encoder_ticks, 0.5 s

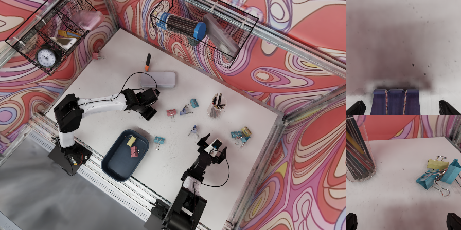R joints 3 98 24 53 10 3, 408 -309 72, 93 -12 -34, -13 -99 1, 94. L joints -32 118 86 -46 -5 -19, 376 90 27, 21 -4 -98, -19 -98 0, 75. Camera 156 -215 1037, 26 16 -95, 53 -85 0
2085,3164,2325,2656,2162,2083,94,1688,3395,3023,1529,1995,1831,75

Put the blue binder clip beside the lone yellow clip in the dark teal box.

2085,3164,2325,2656,2162,2083,94,1691,3391,3001,1536,1994,1831,72
